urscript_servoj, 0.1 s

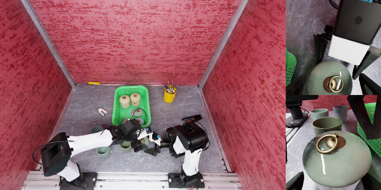R joints 18 111 12 66 -65 -27, 197 -82 43, 5 97 -25, 100 -6 -5, 88. L joints -56 94 58 -17 12 14, 203 -61 106, 16 -60 -78, -96 -27 1, 88. Camera -96 -51 923, 62 0 -78, 1 -100 1
servoj([0.3179, 1.9391, 0.2159, 1.1438, -1.1272, -0.4729]) # right
rq_move(2) # right
servoj([-0.9758, 1.6393, 1.0131, -0.2904, 0.2089, 0.2442]) # left
rq_move(3) # left

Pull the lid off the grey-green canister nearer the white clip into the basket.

servoj([0.3627, 1.9955, 0.2122, 1.3451, -1.0810, -0.3665]) # right
rq_move(0) # right
servoj([-0.9760, 1.6401, 1.0123, -0.2897, 0.2098, 0.2451]) # left
rq_move(0) # left
